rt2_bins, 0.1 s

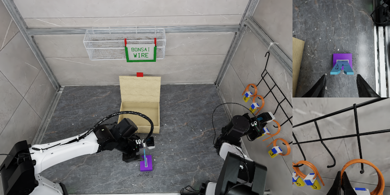R 258 -571 267, 26 -96 8, -94 -27 -20, 6. L 179 -30 142, 4 -54 -84, -100 -4 -2, 55. Camera -129 -58 885, 65 0 -76, -1 -100 -1

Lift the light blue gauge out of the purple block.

0 128 128 127 128 128 128 255 129 127 126 128 128 128 106
